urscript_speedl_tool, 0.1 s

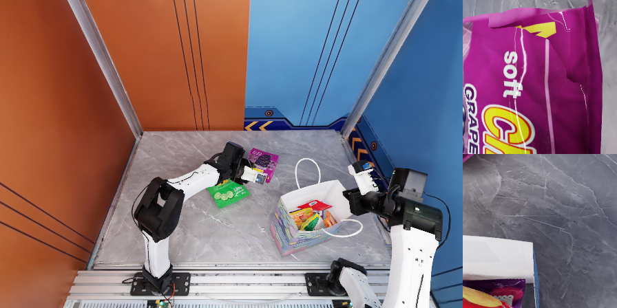R 366 617 348, -19 73 66, 96 0 28, 2. L 81 755 535, 64 66 39, -30 68 -67, 43. Camera 879, -1 77 64, 100 1 0

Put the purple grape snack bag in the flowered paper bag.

speedl(in_tool([0.000, 0.000, 0.000, 0.00, 0.00, 0.00]), a=5) # right
rq_move(255) # right
speedl(in_tool([0.000, 0.000, 0.000, 0.00, 0.00, 0.00]), a=5) # left
rq_move(166) # left
